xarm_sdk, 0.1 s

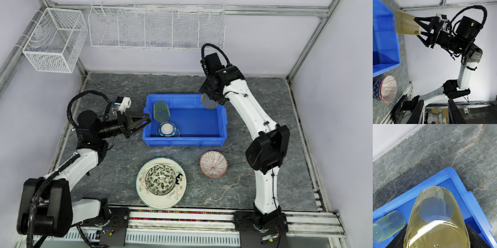R 462 -118 214, 48 -2 -88, -46 -86 -23, 64. L 295 134 271, 31 -95 2, -7 0 100, 28. Camera -104 -15 930, 50 1 -86, 3 -100 1
right.set_servo_cartesian([461.9, -118.1, 213.7, -165.6, -24.7, -34.2])
right.set_gripper_position(583)
left.set_servo_cartesian([294.8, 133.6, 270.5, 88.9, -3.8, 18.3])
left.set_gripper_position(255)

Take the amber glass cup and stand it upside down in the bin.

right.set_servo_cartesian([466.1, -121.3, 200.2, -169.5, -24.6, -34.0])
right.set_gripper_position(217)
left.set_servo_cartesian([300.8, 137.2, 266.8, 89.6, -0.5, 19.7])
left.set_gripper_position(261)
